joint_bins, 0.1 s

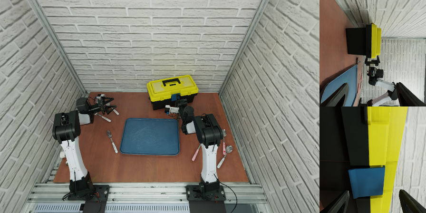R joints 11 124 56 68 -5 -90, 545 -187 139, 96 26 1, 0 -1 100, 78. L joints 14 133 75 54 79 -87, 511 256 137, 41 -91 0, 2 1 100, 70. Camera -121 -58 895, 62 -1 -78, 0 -100 1

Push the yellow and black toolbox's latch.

128 129 131 127 128 128 216 128 128 128 128 128 128 200
